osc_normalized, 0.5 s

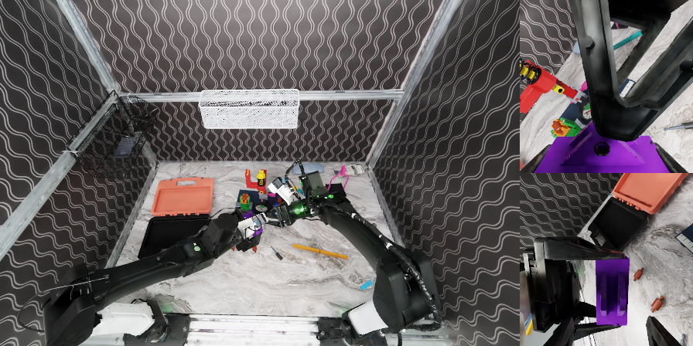R 289 -45 223, 1 88 -47, 67 -36 -65, 60. L 285 6 189, 69 -53 -49, -73 -51 -45, 79. Camera -82 -44 870, 66 4 -75, 3 -100 -3

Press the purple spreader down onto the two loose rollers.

[0.000, 0.000, -0.002, 0.000, 0.000, 0.000, -0.28, -0.001, -0.001, -0.006, 0.005, 0.005, 0.002, 0.19]
